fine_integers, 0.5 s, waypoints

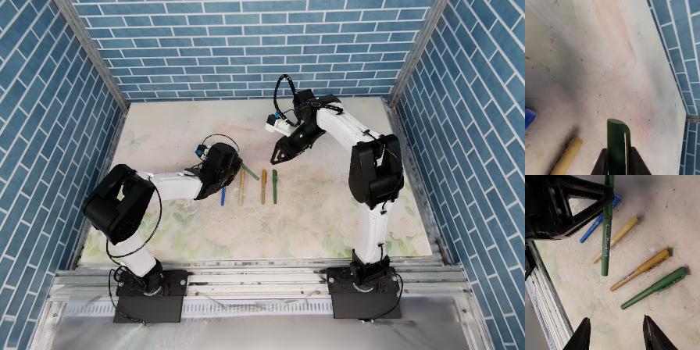R 347 -73 152, -13 62 -77, 67 -52 -53, 41. L 385 68 91, 76 -26 -59, 42 -50 76, 16. Camera -182 -33 898, 53 1 -85, -1 -100 -2
34690,-7262,15153,-22713,-9384,-1655,4101,38466,6806,9149,21136,10194,8409,1635

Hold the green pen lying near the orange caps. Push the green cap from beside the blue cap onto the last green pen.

33031,-16407,14220,-26710,-5422,-5577,5292,37081,11210,7182,27856,5119,6387,0
